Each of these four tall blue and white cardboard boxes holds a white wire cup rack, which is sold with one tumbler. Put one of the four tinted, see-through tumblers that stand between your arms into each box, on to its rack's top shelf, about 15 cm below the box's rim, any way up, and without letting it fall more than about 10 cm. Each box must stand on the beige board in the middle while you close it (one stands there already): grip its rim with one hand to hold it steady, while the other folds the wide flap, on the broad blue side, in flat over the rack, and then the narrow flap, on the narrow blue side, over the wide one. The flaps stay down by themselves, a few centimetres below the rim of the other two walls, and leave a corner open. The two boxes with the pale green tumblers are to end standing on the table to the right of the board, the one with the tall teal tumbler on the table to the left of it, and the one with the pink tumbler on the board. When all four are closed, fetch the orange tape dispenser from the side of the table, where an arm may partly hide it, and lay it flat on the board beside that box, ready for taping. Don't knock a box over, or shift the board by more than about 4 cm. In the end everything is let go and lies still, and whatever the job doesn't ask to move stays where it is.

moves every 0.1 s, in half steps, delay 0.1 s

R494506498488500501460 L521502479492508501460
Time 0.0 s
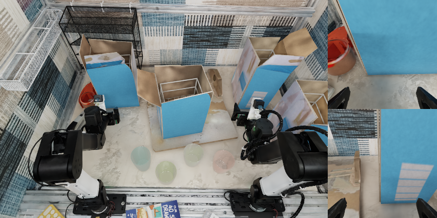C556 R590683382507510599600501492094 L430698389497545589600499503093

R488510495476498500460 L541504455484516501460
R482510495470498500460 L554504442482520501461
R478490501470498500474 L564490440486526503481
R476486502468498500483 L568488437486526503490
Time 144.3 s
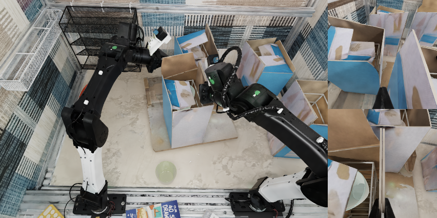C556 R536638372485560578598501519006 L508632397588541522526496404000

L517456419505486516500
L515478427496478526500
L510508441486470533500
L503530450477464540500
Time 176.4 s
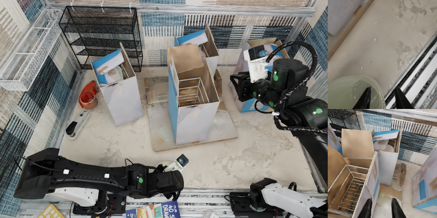C556 R556619365465540585593502537026 L509696307546580538564500423034

L500500500500500502465
L500500500500500502485
L500500500500500502491
L500500500500500502491
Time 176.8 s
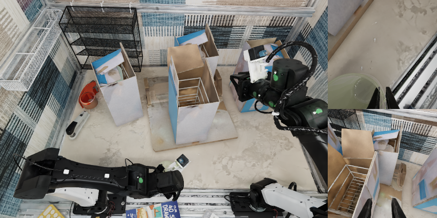C556 R556619365465540585593502537026 L509696307546580538564500423010

L500500500500500502491
hold
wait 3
L496500502
L492500503502500504491
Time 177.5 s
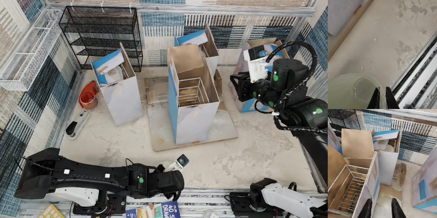C556 R556619365465540585593502537026 L510696307545580538564501423010

L490480505504498504491
L490460507506498504491
L497424514510496497491
L507392520513494491491
L516362527515490485491
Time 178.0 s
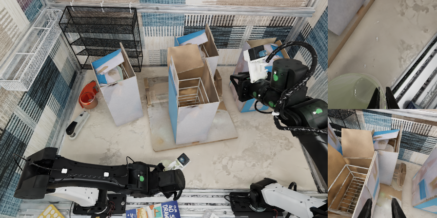C556 R556619365465540585593502537026 L509692307543582539564503423010

L518350531517486483491
L518352535519484483491
L516358535519482487491
L516366537519480489491
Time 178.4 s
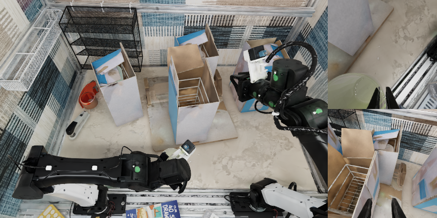C556 R556619365465540585593502537026 L515666311549573547568501427010

L518368537517480491491
L516370537517480491491
L516368537519480491491
L517368541521478491491
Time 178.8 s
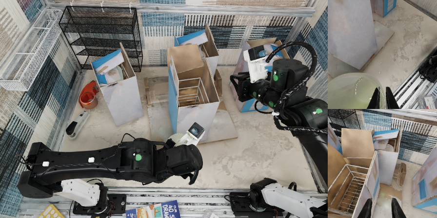C556 R556619365465540585593502537026 L521648315550568554573501431010

L517370545522478493491
L520372553522480493491
L520374559522480493491
L519384573523480490491
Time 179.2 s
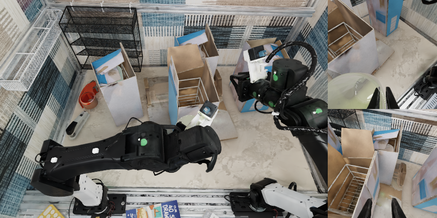C556 R556619365465540585593502537026 L528627321550560563578501437010

L521392581526480492491
L516418585524482494491
L514436587522484495491
L505460574518486499491
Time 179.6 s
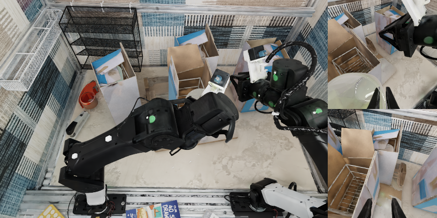C556 R556619365465540585593502537026 L534611333548550572583501445010

L503474572514486499491
L504482568512488497491
L502488566512488497491
L503484544510492495491
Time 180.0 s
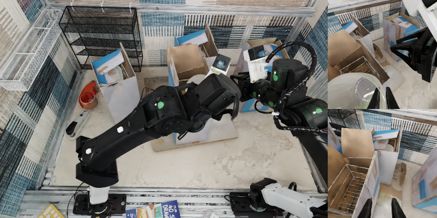C556 R556619365465540585593502537026 L535610345541548577587505451009

L508484534508494493491
L510488529506494494491
L508490532505494492491
L502490530506494494491
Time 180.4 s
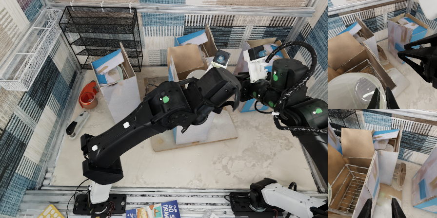C556 R556619365465540585593502537026 L536612351537548580589507454009

L504488524505496492491
L505488522503496492491
L507492522503496492491
L507494522504496494491
